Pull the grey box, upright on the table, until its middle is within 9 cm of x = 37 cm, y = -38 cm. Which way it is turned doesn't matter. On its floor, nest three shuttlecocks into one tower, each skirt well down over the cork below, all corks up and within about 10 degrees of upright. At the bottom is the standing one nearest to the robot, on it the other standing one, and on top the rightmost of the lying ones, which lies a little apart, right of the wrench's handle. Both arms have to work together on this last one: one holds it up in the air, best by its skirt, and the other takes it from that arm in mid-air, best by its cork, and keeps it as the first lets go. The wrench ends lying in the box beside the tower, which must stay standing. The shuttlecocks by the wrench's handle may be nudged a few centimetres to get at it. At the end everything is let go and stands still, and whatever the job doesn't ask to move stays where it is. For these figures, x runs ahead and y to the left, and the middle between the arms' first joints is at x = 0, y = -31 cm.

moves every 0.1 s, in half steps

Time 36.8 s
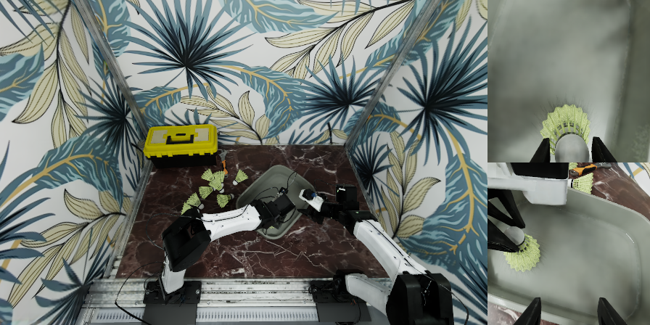C552 R562689344436560549547480586049 L539703342527585545584502445041

L497516500497504500517
L496516499
L496514499
L497510497
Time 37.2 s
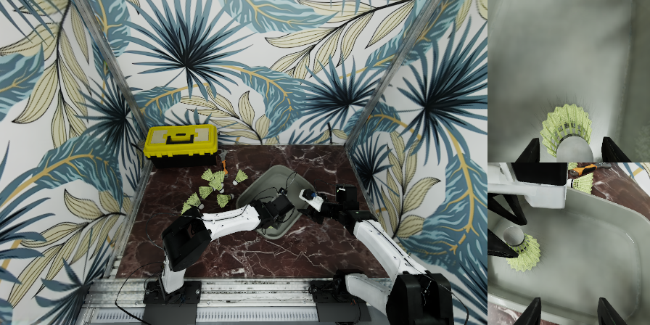C552 R562689344436560549547480586049 L538704342528586544583501444050

L497482492
L493454487
L480428497500500500538
L472402509501502499538
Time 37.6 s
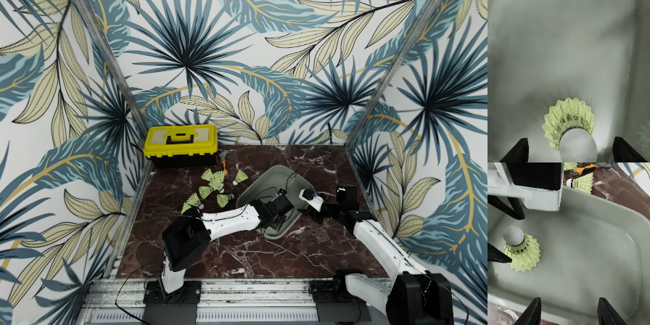C552 R562689344436560549547480586049 L536704341526587541583503444078

L467396534501504496520
L457408553501506496500
L451442562499508499500
L450468557497510503500
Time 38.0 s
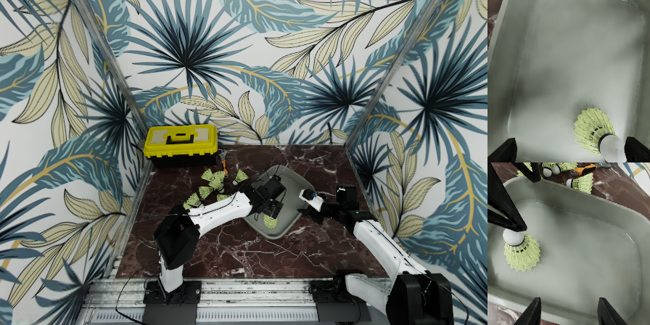C552 R562689344436560549547480586049 L529695351527587541583501444088

L456478554497514503500
L463482556496514501500
L467492557496514501500
L467504557494514503500
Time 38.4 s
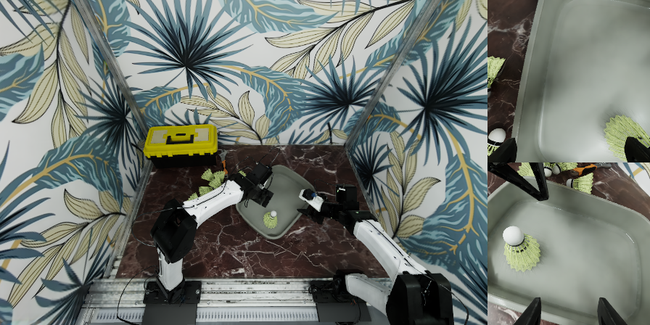C552 R562689344436560549547480586049 L522694362527588539581501441088

L466512556494516503500
L467510557494516503500
L467506560496514501500
L468504561496514501500
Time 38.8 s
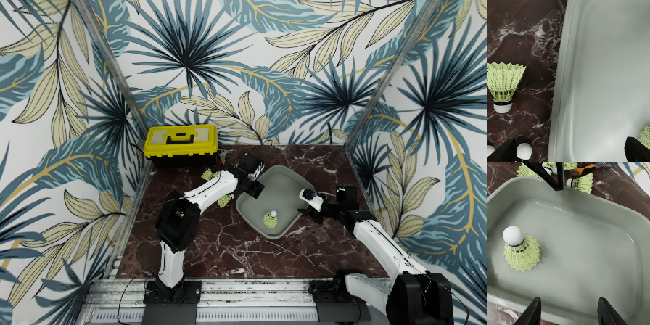C552 R562689344436560549547480586049 L514698373527590536578501438088

L468504558496514501500
L467506557496514501500
L466508556494514503500
L468508550494514503500
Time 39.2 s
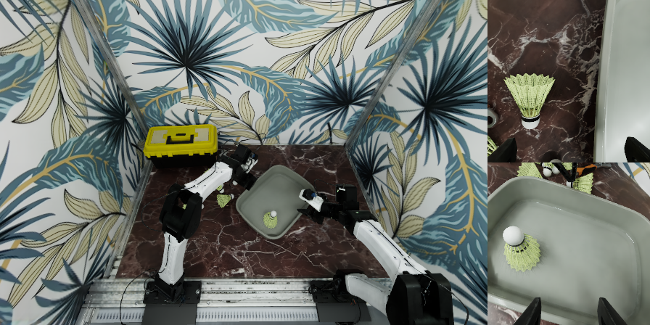C552 R562689344436560549547480586049 L507701384527590533576501435088

L479502536496512501500
L485502524494512500500
L490498519494510500500
L490496521496508499500
